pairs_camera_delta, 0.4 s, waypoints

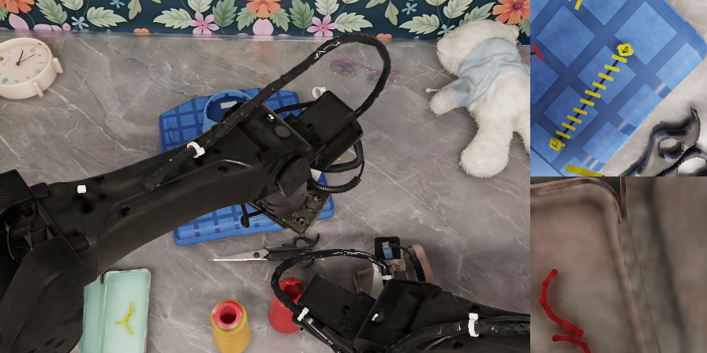R 183 200 670, 33 11 94, 94 -8 -33, 14. L 31 46 700, 9 28 96, 82 52 -23, 2. Camera 702, 1 -52 -85

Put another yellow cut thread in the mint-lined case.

R: position x=-30 y=-30 z=-23 rotation rx=-2.0 ry=-8.3 rz=-11.6 grip=-1 | L: position x=-110 y=+59 z=-76 rotation rx=-3.8 ry=-7.4 rz=+7.0 grip=-1
